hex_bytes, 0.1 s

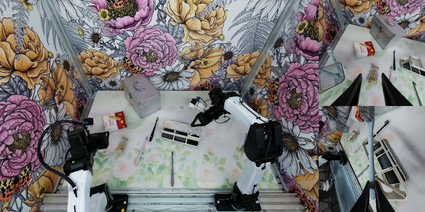R 180 713 477, -67 74 -7, 56 57 60, 12. L -273 682 401, 11 54 84, 97 -24 2, 42. Camera 883, 0 76 65, 100 0 0

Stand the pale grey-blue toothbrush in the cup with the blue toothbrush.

81D78387586282C7BFFFF8058798007917E87FD878
